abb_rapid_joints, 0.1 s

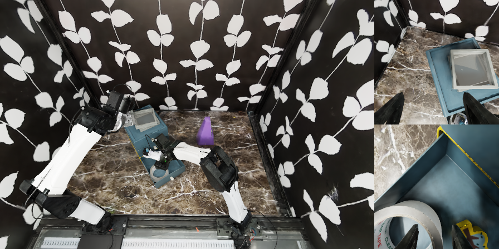R joints 49 120 86 -32 -14 -27, 292 89 51, 8 46 -88, 98 -20 -2, 44. L joints -26 88 106 -71 -32 -33, 355 227 356, 69 24 -69, 31 -95 -2, 79. Camera -124 -57 904, 64 -1 -77, 1 -100 2
T_ROB_R: MoveAbsJ [48.9,120.3,86.2,-31.7,-14.2,-27.1], vmax, fine, tool0;
T_ROB_R: g_MoveTo 43.7;
T_ROB_L: MoveAbsJ [-26.0,87.6,106.4,-71.4,-32.4,-33.1], vmax, fine, tool0;
T_ROB_L: g_MoveTo 78.7;

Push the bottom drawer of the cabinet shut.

T_ROB_R: MoveAbsJ [49.2,115.6,86.6,-35.1,-12.7,-23.6], vmax, fine, tool0;
T_ROB_R: g_MoveTo 44.3;
T_ROB_L: g_MoveTo 79.7;
